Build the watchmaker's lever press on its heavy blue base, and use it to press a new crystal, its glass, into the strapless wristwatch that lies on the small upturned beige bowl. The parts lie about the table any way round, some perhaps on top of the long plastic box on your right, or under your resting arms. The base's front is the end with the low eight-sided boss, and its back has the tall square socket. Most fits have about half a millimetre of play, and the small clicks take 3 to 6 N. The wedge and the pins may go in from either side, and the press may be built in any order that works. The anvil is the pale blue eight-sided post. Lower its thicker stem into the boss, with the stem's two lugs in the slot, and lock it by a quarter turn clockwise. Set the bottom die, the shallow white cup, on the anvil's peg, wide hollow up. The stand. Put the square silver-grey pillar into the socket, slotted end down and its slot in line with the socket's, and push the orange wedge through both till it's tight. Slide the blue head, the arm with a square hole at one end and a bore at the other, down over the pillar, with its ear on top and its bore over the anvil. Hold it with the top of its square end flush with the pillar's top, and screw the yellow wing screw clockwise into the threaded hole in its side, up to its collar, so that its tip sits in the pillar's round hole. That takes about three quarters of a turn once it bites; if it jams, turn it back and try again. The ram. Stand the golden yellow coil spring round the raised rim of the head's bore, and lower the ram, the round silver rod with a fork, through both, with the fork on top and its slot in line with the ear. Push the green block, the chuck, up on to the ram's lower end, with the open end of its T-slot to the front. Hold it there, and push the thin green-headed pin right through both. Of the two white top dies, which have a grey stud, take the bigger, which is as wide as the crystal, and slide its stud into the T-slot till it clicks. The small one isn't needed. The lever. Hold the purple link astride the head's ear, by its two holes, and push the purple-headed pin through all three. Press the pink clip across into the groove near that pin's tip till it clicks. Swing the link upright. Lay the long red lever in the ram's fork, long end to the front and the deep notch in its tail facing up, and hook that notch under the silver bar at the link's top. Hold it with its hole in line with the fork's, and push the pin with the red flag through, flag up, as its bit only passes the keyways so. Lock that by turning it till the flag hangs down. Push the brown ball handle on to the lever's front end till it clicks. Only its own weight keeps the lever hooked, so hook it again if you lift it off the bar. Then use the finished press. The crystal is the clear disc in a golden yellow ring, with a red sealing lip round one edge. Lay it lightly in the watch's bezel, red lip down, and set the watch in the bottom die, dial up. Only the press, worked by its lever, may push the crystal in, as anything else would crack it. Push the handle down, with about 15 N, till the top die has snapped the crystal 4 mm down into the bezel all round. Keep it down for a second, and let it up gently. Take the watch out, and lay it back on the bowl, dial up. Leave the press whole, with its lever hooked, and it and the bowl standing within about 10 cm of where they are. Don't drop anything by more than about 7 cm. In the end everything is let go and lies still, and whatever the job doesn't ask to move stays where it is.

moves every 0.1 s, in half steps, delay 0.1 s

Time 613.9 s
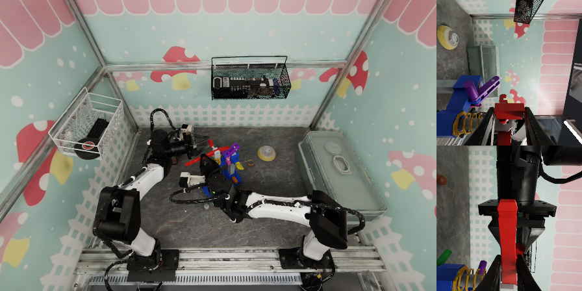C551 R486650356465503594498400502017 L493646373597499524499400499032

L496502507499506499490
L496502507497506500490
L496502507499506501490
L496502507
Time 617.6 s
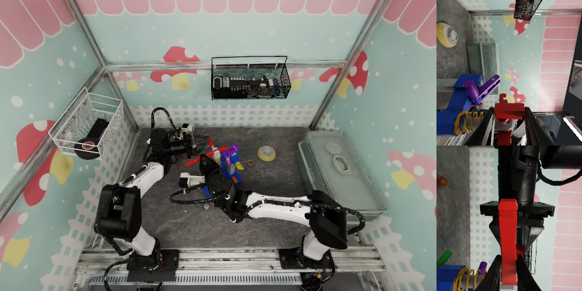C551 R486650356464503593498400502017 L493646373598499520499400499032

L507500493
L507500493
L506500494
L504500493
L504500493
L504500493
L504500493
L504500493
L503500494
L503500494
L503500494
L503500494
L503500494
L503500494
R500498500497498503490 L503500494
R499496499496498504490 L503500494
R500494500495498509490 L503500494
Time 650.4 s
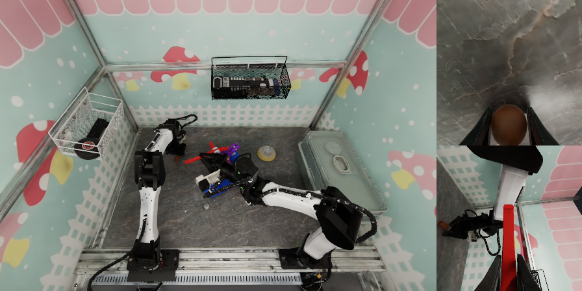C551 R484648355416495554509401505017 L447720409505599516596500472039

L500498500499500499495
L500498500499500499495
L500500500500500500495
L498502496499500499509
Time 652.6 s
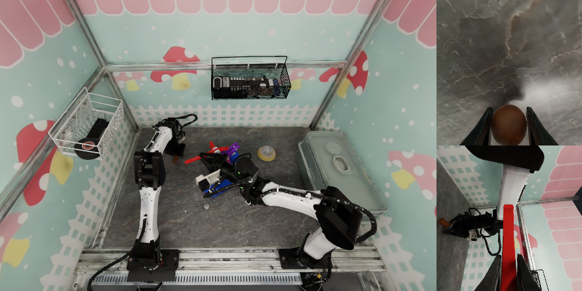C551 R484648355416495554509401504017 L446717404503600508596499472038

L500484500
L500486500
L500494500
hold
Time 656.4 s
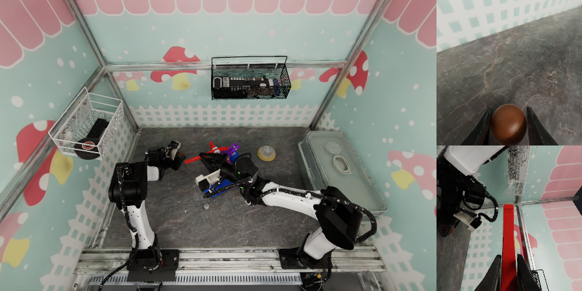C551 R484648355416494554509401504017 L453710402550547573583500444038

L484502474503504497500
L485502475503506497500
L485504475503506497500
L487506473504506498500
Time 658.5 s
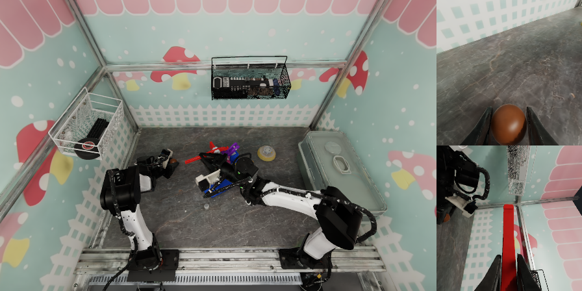C551 R484648355416494554509401504017 L445710391551541576582504443038

L498544484484498499500
L498544484484498499500
L495540485484496499500
L495540485484496499500
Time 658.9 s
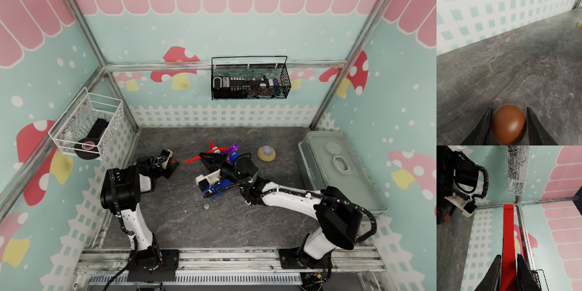C551 R484648355416494554509401504017 L445710391553539576581505441038

L495540485483496500500
L495540485482496499500
L495540485482496499500
L495540485482496499500
L495540485482496499500
L495540485482496499500
L495540485482496499500
L495540485482496499500
L500500500500500500500
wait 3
L499482513506494494500
L498460526515486490500
L502450541524480484500
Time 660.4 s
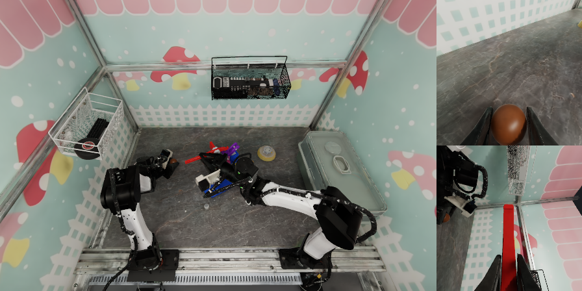C551 R484648355416494554509401504017 L445710391553538576581505441038

L508438555535476481500
L513440568541476481500
L517436572545476479500
L517434572546478481500
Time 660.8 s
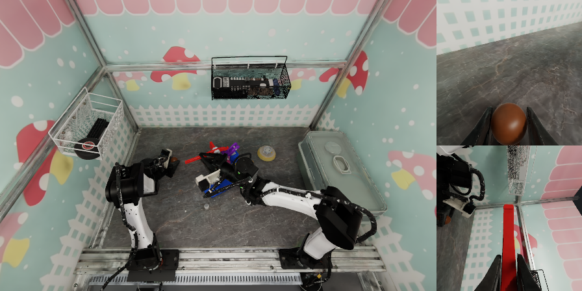C551 R484648355416494554509401504017 L445712396546532583588500452038

L519426573548480482500
L517406566549486486500
L518406559546492486500
L521414548542496488500
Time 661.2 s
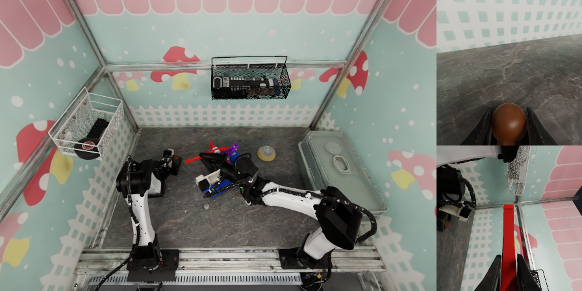C551 R484648355416494554509401504017 L446716403537525590593498462038

L522422543539498488500
L526428536535500489500
L529434530531504491500
L530442526527506492500
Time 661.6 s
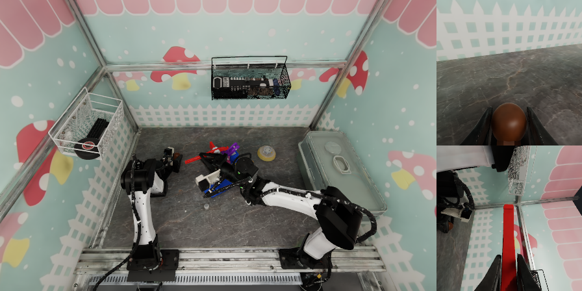C551 R484648355416494554509401504017 L446714407533517593594498466038

L529444522522506494500
L527450518520508494500
L527456515518508495500
L527456512518510495500
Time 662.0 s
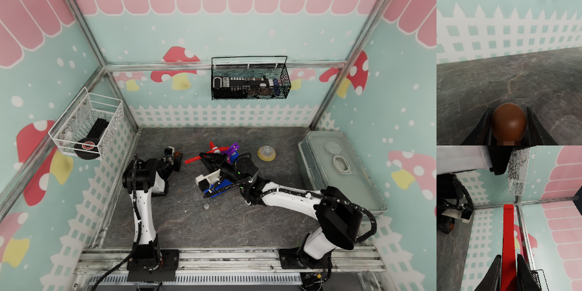C551 R484648355416494554509401504017 L446714408532515593595499467038

L527456512517510494500
L527456512517510494500
L527456512517510494500
L527456512517510494500
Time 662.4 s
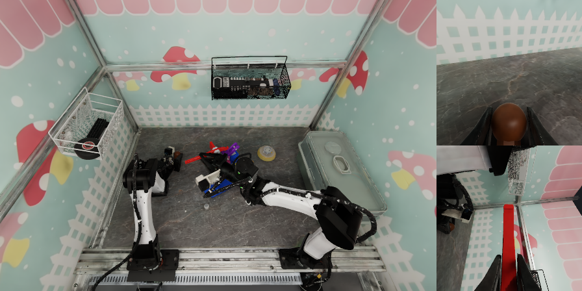C551 R484648355416494554509401504017 L446714408532514594595499467038

L527456512517510494500
L524458509515508495500
L520460505514508497500
L511462505514504500500
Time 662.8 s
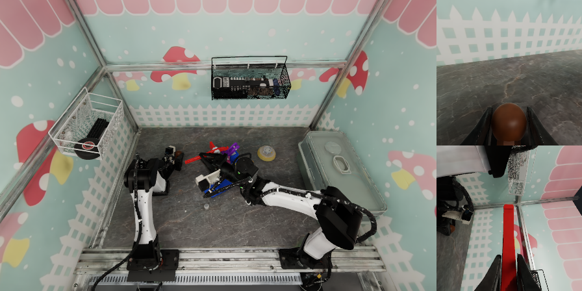C551 R484648355416494554509401504017 L449713409535512593594497465038

L503464506514502500500
L497466506513500501500
L496470504511498503500
L496478504509498503500
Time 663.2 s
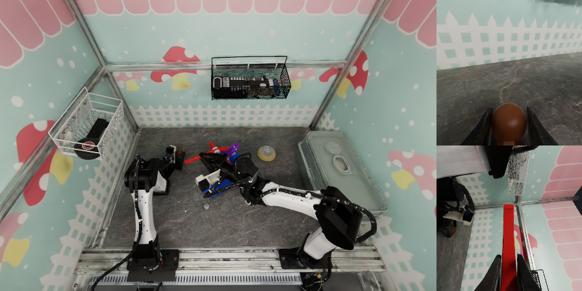C551 R484648355416494554509401504017 L450711409537509592593497463038

L494484503
L496488502
L496490502
L496492502
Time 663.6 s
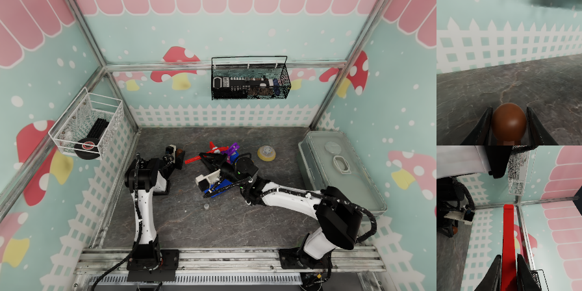C551 R484648355416494554509401504017 L450710409537507593593498463038

L496494502
L496494502
L499494501
L499494501
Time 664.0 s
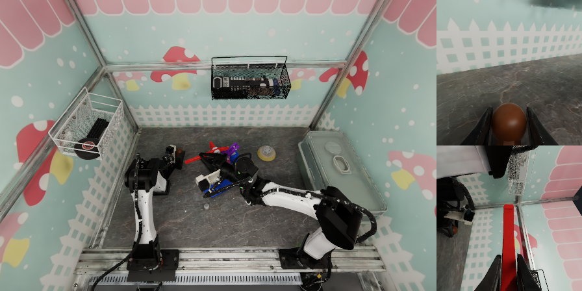C551 R484648355416494554509401504017 L450709409537507593593499463038

L499496501
hold
hold
hold
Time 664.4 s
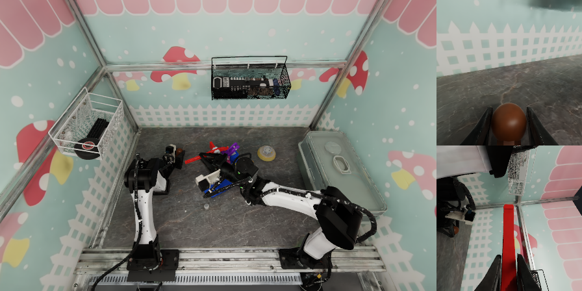C551 R484648355416494554509401504017 L450708409537506593593499463038

hold
L497516492486500503506
L495530485476500508500
L494538475465502511500
L494546466459502514500
L491554461456502514500
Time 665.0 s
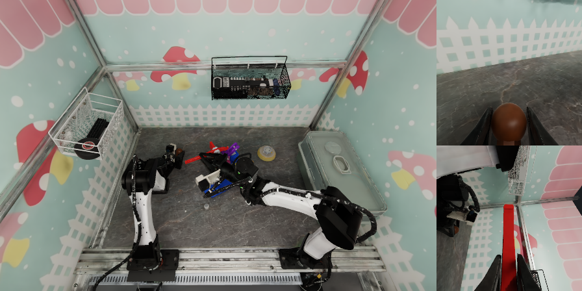C551 R484648355416494554509401504017 L450708408537514592593500463038

L488560458456500514500
L486562459458500512500
L488562461461500512500
L489554468468500508500
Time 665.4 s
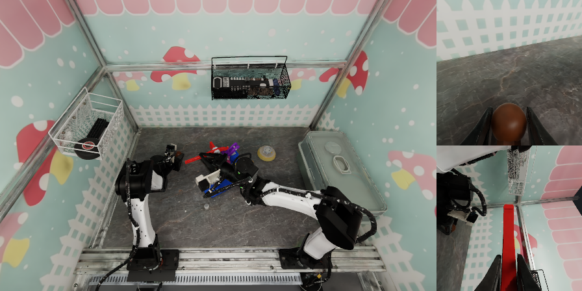C551 R484648355416494554509401504017 L449711405535530589593501463038

L491544472475500506500
L494538478483500503500
L495532482489500500500
L497528486492500500500
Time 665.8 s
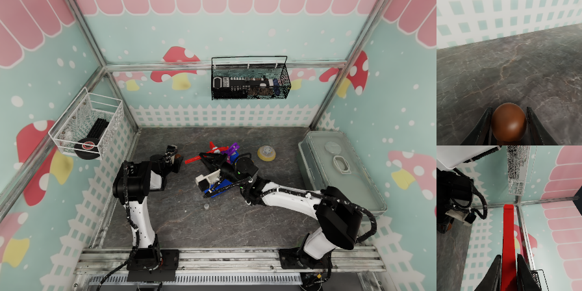C551 R484648355416494554509401504017 L448714402534538586593500463038

L495530487493500499500
L497528489493500499500
L498530487493500499500
L498528487493500499500
L498528487493500499500
L498528487493500499514
L498530487493500499500
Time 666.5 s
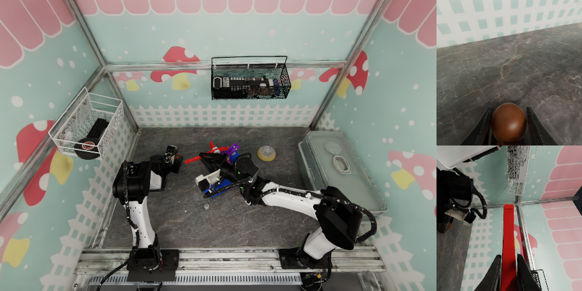C551 R484648355416494554509401504017 L448714402534539586593501463038

L498526490493500499500
L500524492493500499491
L500520494494500500491
L501514496496500499494
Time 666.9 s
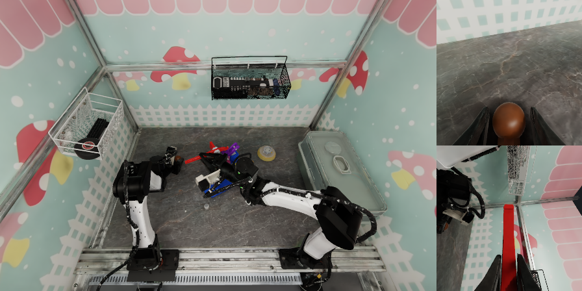C551 R484648355416494554509401504017 L447716401534540585593500463047

L501508496
L501504499
hold
L500500500500500500510
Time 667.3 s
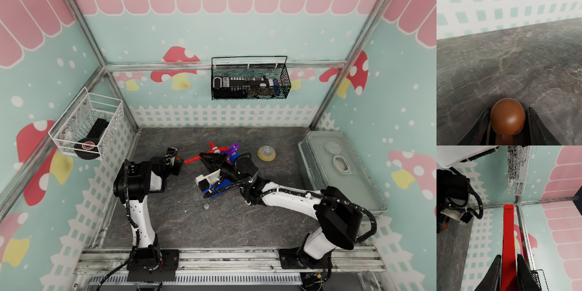C551 R484648355416494554509401504017 L447718401534541585593499463042

L500500500500500500510
L501500501500500500507
hold
hold
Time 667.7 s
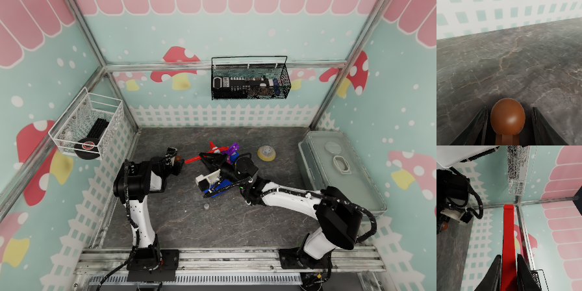C551 R484648355416494554509401504017 L447718401534541585593499463051

hold
L500506497497500500500
L500512494494500500500
L498520487482500505500
L498528482468500508500
L495520476455500512500
L495518468442500517500
L492514465438498521500
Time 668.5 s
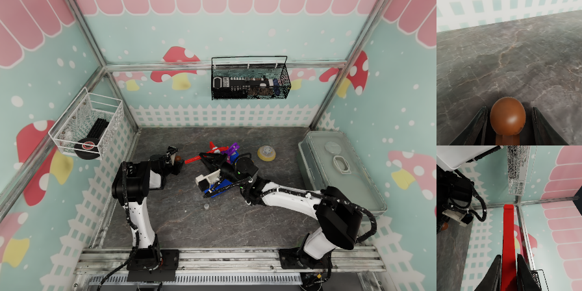C551 R484648355416494554509401504017 L447719400533550580593498463052

L493510463438498524500
L498508465441500524500
L499504463441502524500
L496502460441502524500
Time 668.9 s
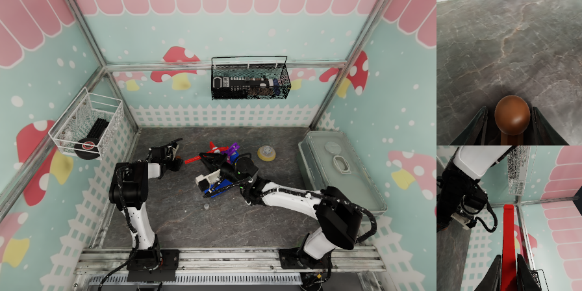C551 R484648355416494554509401504017 L446719400527569567594498465052

L495500459441502524500
L496504458441502524500
L496514452437502523500
L496520446434502523500
